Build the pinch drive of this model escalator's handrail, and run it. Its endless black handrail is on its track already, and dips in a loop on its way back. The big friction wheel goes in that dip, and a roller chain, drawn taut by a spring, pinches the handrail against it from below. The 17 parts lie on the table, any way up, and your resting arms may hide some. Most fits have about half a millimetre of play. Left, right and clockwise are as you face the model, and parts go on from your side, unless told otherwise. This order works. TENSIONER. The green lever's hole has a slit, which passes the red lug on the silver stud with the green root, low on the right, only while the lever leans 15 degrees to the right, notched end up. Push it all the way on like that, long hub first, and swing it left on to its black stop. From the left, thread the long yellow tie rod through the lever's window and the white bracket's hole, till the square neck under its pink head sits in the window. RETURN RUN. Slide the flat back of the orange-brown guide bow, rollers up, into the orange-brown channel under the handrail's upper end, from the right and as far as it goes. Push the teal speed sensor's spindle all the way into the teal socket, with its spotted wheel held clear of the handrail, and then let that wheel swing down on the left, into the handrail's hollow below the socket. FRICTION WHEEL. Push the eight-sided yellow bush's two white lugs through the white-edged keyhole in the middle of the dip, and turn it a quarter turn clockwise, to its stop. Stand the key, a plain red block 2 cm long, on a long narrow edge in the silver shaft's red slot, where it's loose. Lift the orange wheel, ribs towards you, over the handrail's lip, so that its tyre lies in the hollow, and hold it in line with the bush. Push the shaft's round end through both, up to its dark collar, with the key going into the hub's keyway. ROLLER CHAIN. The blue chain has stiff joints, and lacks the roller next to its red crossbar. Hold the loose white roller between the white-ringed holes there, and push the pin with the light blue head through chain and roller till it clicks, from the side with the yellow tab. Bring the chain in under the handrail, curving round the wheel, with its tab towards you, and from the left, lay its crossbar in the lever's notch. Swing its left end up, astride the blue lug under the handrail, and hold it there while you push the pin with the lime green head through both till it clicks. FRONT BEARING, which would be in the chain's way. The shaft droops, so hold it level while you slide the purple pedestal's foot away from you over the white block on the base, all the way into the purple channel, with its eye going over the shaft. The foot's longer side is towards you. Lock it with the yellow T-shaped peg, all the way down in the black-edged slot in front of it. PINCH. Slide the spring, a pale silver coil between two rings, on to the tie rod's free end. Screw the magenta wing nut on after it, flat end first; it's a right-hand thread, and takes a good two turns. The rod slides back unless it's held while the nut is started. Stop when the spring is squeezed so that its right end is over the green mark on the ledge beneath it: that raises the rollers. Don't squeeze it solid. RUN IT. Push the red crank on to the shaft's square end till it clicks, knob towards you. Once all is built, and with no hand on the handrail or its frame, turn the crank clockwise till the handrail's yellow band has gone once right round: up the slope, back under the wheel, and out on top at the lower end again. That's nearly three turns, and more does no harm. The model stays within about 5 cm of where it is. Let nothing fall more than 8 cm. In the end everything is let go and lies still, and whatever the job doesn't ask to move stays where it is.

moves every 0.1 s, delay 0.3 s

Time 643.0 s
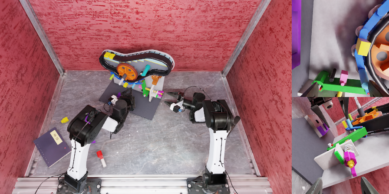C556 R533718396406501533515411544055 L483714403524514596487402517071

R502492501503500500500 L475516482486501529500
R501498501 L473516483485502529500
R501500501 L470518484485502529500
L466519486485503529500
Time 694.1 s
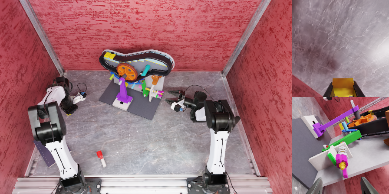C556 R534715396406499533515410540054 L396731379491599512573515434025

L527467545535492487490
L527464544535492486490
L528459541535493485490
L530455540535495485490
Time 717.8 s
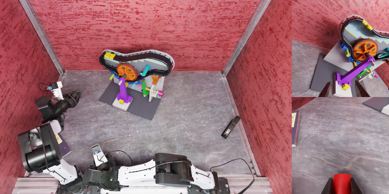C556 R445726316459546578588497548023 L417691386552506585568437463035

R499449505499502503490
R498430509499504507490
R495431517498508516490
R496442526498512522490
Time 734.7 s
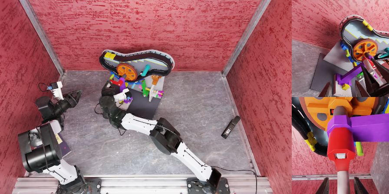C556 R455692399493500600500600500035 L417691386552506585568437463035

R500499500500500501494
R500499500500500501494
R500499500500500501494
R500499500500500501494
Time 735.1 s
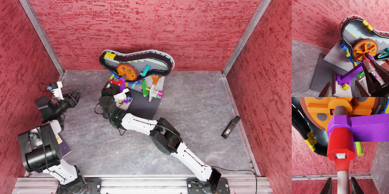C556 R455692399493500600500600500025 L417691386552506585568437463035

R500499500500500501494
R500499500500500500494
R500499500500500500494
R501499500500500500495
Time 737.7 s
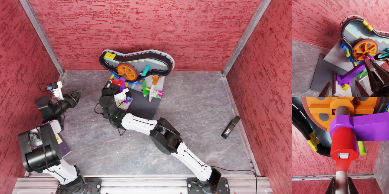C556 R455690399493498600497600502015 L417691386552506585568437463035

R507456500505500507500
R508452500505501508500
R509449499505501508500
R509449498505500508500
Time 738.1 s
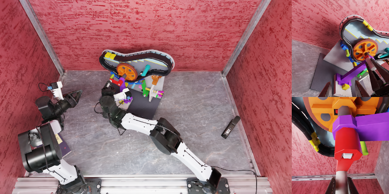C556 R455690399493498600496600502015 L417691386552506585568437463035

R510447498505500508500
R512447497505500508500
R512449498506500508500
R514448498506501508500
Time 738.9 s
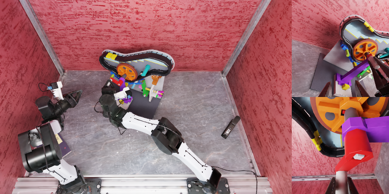C556 R455687399494499600498600501016 L417691386552506585568437463035

R526449498505505508500
R528453498505505508500
R527459499504505507500
R528463499504505506500
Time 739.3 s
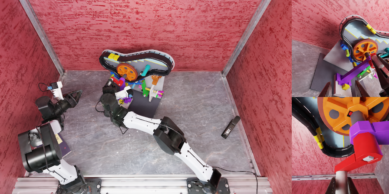C556 R457684398493499600498600501016 L417691386552506585568437463035

R529466499504506506500
R527468500504506506500
R525473501503506505500
R526476501503505505500
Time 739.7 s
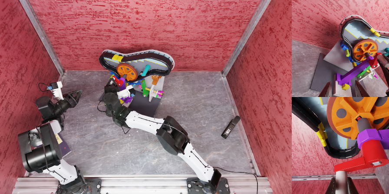C556 R460681397493499600499600501016 L417691386552506585568437463035

R526477501503506504500
R527480501502506504500
R527484502502506503500
R527485502501506502500
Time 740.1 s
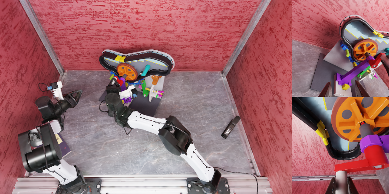C556 R463680396493499600498600501016 L417691386552506585568437463035

R526489502501507502500
R525492502501506501500
R525494502500506501500
R526497502499506500500
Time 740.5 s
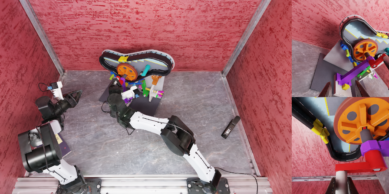C556 R466680395493499600498600501016 L417691386552506585568437463035

R525500503499506499500
R525503502499506498500
R525505502498506498500
R524508503498506497500
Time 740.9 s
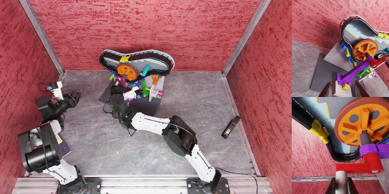C556 R467680394493498600498600501016 L417691386552506585568437463035

R523510503498506497500
R520509504498505497500
R520512504497505496500
R521515504496505495500
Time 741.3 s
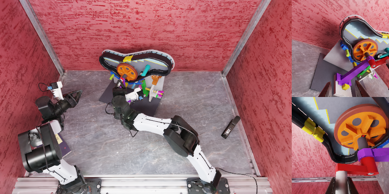C556 R470680393494498600497600502015 L417691386552506585568437463035

R521518503496505494500
R520517504496505494500
R520520504496505494500
R520523503495505493500
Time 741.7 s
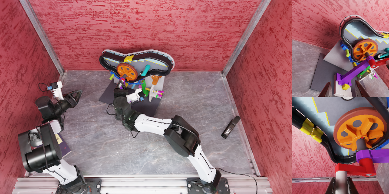C556 R472681393494498600497600502015 L417691386552506585568437463035

R520525503495505492500
R517522504495504493500
R515522504495503493500
R515525503494503492500
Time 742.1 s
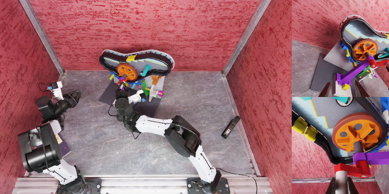C556 R474683392495498600497600502015 L417691386552506585568437463035

R516529503494503492500
R515527503494503492500
R515528503494502492500
R513529502494502491500
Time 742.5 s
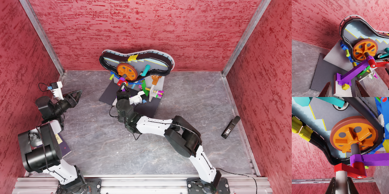C556 R475684392495498600497600502015 L417691386552506585568437463035

R512527503495501492500
R511528502495501493500
R510530501495500492500
R509532501494500491500
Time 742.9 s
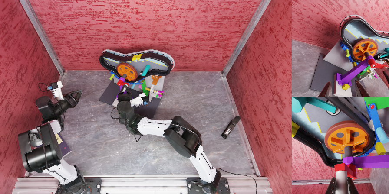C556 R477688391496499600499600501015 L417691386552506585568437463035

R507531500494500492500
R505527500496500494500
R505528500496500494500
R504531499496499494500
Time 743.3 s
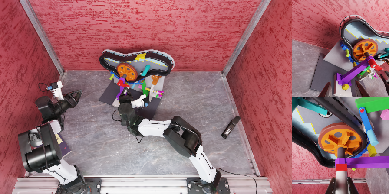C556 R478692390496501600502600499015 L417691386552506585568437463035

R503535499495499493500
R503537499495499493500
R502539499495499492500
R500542498494499492500
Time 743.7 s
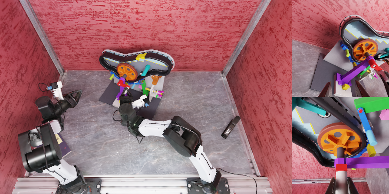C556 R478692390495501600501600499015 L417691386552506585568437463035

R500543498493499491500
R499545499493499490500
R499544499494499491500
R500537498495500492500
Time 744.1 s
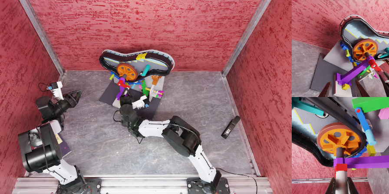C556 R478694390494499600499600501015 L417691386552506585568437463035

R498538498494499492500
R496540498494499491500
R496539498494499491500
R494540498494498491500
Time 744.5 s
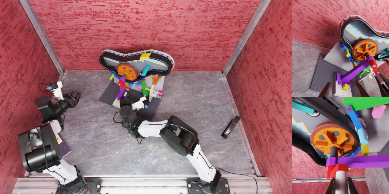C556 R477697391493499600499600500015 L417691386552506585568437463035

R491540498494498491500
R490540498494498491500
R489538497494498491500
R490535496494498491500
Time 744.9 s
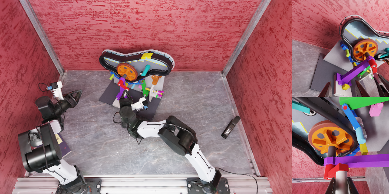C556 R476699391493499600498600501015 L417691386552506585568437463035

R489534496494497491500
R488534497494497492500
R487533497494497492500
R488532496494496492500
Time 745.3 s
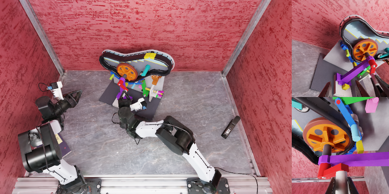C556 R475701392493499600498600501015 L417691386552506585568437463035

R490531496494496492500
R491530495494496492500
R491530495495496492500
R491530495495496492500
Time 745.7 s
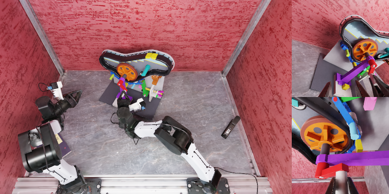C556 R474702392494499600498600501015 L417691386552506585568437463035

R492529495495496492500
R493528495495496492500
R494526495495497492500
R494526495495497492500
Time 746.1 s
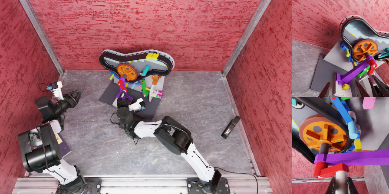C556 R473703392494499600498600501015 L417691386552506585568437463035

R494526495495497492500
R495525495495497492500
R495525495495497492500
R497521499496499494500
R500515503497500495500
R496516502497500496500
R492515501497499496500
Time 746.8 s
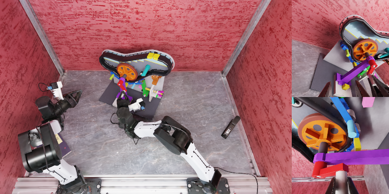C556 R473703392493499600498600501015 L417691386552506585568437463035

R489514502498499496500
R487512503498499497500
R485510503498498498500
R484507504499498498500
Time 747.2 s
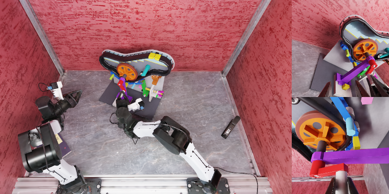C556 R472703393493499600498600501015 L417691386552506585568437463035

R482504504499497498500
R482502504499497499500
R483498504500497499500
R483494504500497500500
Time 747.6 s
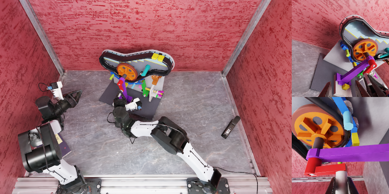C556 R468705394494499600498600501015 L417691386552506585568437463035

R482490504501497501500
R481487504501497502500
R482482504502497502500
R483479504502497503500
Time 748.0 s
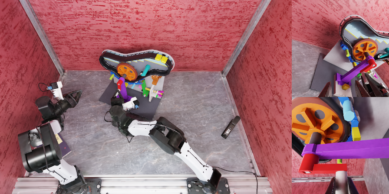C556 R464704396494499600499600501015 L417691386552506585568437463035

R485475504503497504500
R485471504504497505500
R486467504504497506500
R488464504504498506500
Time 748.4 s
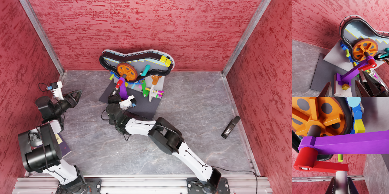C556 R461703397494500600500600500015 L417691386552506585568437463035

R491461504505498506500
R493458504505499508500
R495454505506499509500
R496449506507499510500
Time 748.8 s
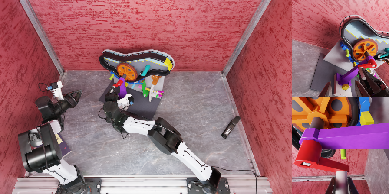C556 R458701398494501600500600499015 L417691386552506585568437463035

R499446506507499511500
R503447506507500510500
R506448505507502510500
R507443505507502511500
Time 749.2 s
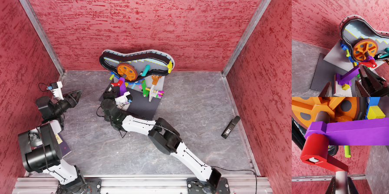C556 R455698399494501600501600499015 L417691386552506585568437463035

R509439505508502511500
R511435505509502513500
R513431504509502513500
R514428502509502514500
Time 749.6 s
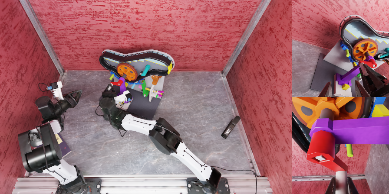C556 R455697399494503600503600497015 L417691386552506585568437463035

R514428502509502514500
R514428502510502514500
R513428502510502515500
R513428502510502515500
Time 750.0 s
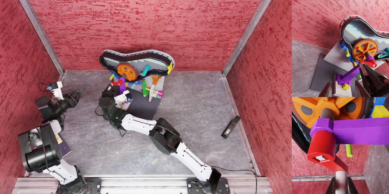C556 R455697399494504600505600496015 L417691386552506585568437463035

R513428502510502515500
R513428502510502515500
R513430502510502515500
R516430502510502515500
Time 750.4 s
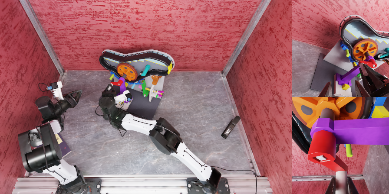C556 R455697399494504600506600496015 L417691386552506585568437463035

R519436501509504513500
R521454501506505509500
R517473502504503505500
R516477502504501505500
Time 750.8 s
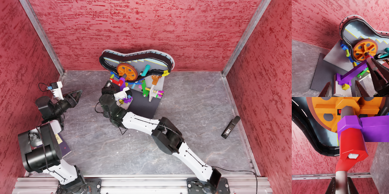C556 R455689399492501600501600499015 L417691386552506585568437463035

R518477501503501505500
R520479501503501504500
R521480501503502504500
R523482502503503505500
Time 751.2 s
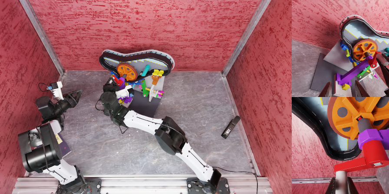C556 R459682398496499600499600500016 L417691386552506585568437463035

R525484502503504505500
R527486501503505505500
R528489501503506504500
R529493501503507504500
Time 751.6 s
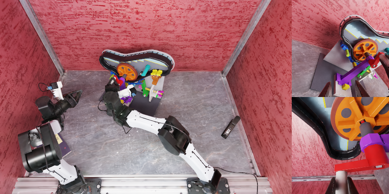C556 R461680397493501600501600499016 L417691386552506585568437463035

R528497502502506503500
R528501502502506502500
R529505502501507501500
R529509502500507501500
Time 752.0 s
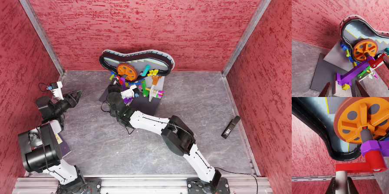C556 R465679395492501600501600499016 L417691386552506585568437463035

R529513501500508500500
R528517501499507499500
R527520502499507498500
R526524502498507497500
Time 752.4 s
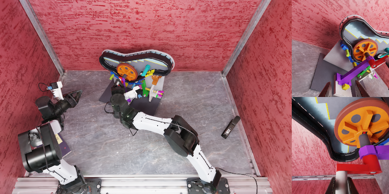C556 R469680394491500600500600500016 L417691386552506585568437463035

R525528501497507496500
R523526502497508496500
R521528503497507496500
R520530503497507496500
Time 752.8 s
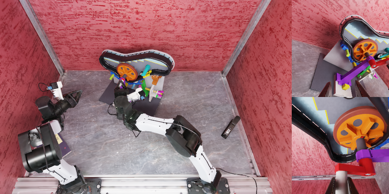C556 R472681393491499600499600500016 L417691386552506585568437463035

R521532502496507495500
R519531503496507494500
R519533503496507494500
R518535503495507493500
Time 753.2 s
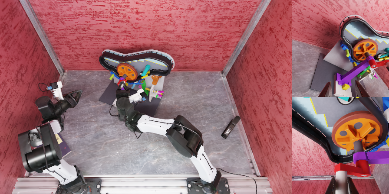C556 R474682392491499600498600501016 L417691386552506585568437463035

R519537502495507493500
R518539502494507492500
R518538502494507492500
R517537503494507492500
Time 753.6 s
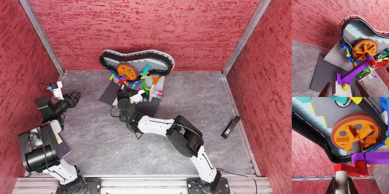C556 R475683392491498600497600502016 L417691386552506585568437463035

R516536503494507492500
R515535503494506492500
R515534503494506492500
R514534503494506492500
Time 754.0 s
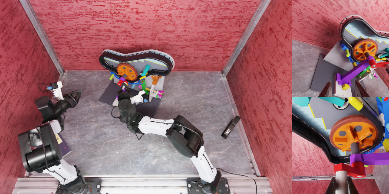C556 R475684391491498600497600502016 L417691386552506585568437463035

R513531504495506493500
R511527504495505494500
R509524504496505494500
R508522504496504494500
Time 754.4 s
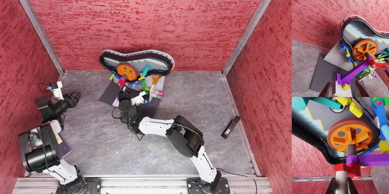C556 R477686391492499600499600501016 L417691386552506585568437463035

R507521505496504495500
R507521505496504495500
R507521504496504495500
R507523504496504495500
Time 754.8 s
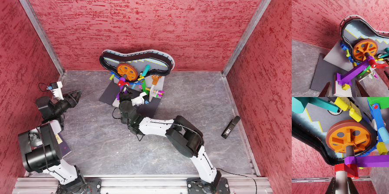C556 R477687391493499600499600501016 L417691386552506585568437463035

R507524504496503494500
R507528503496503494500
R507531502496503494500
R506535501496502494500
R503536500496502495500
R501532500497501496500
R500533500497501496500
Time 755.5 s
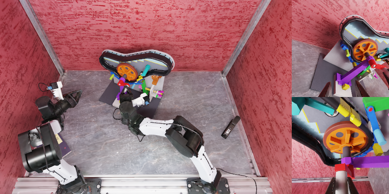C556 R478690390493501600501600499016 L417691386552506585568437463035

R499537499497500496500
R497541499496500495500
R495544500496500494500
R493543500495499494500
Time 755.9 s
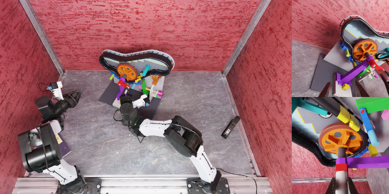C556 R478692390493500600500600500016 L417691386552506585568437463035

R491536499496499495500
R489535499496499495500
R486538500496498494500
R484538501496498494500
